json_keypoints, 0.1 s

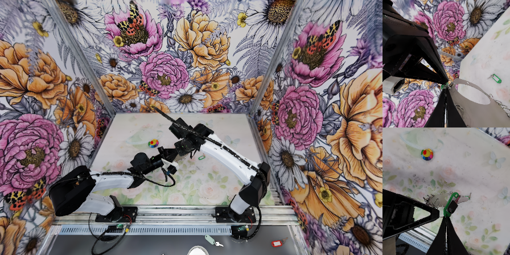R 249 -44 248, 39 21 -90, 50 -87 1, 2. L 248 -13 231, 51 -86 9, -25 -25 -94, 2. Camera -149 -83 875, 65 1 -76, 0 -100 0
{"right": {"points": [202.3, -69.2, 355.5, 243.5, -34.1, 247.9, 254.7, -53.5, 248.2]}, "left": {"points": [186.9, 89.9, 220.4, 245.4, -15.4, 221.3, 250.8, -10.0, 241.7]}}

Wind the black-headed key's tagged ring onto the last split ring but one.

{"right": {"points": [202.2, -69.8, 352.3, 241.9, -37.6, 243.3, 251.8, -54.9, 243.6]}, "left": {"points": [185.6, 88.1, 221.1, 245.3, -16.5, 222.1, 253.9, -9.5, 238.8]}}
